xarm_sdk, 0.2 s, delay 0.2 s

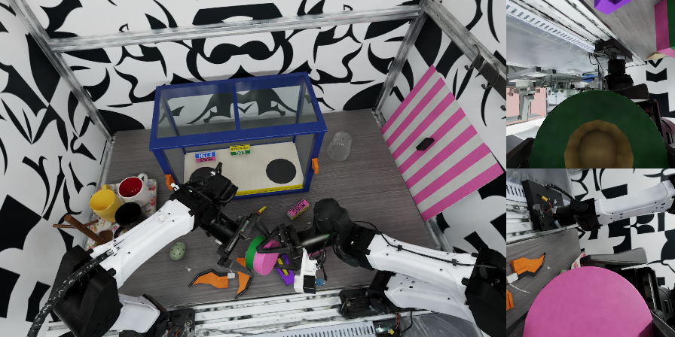R 105 -5 199, -18 96 -20, 15 23 96, 86. L 112 12 199, -50 -72 -49, 81 -58 2, 95. Camera -93 30 889, 56 -4 -83, -10 -99 -3
right.set_servo_cartesian([105.0, -4.8, 199.4, 101.9, -10.6, -171.6])
right.set_gripper_position(766)
left.set_servo_cartesian([112.1, 12.4, 199.5, 178.0, 60.8, 52.7])
left.set_gripper_position(845)

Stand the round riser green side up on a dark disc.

right.set_servo_cartesian([105.9, -4.1, 200.2, 101.8, -10.3, -171.7])
right.set_gripper_position(398)
left.set_servo_cartesian([114.5, 10.0, 197.1, 175.5, 60.1, 50.6])
left.set_gripper_position(850)
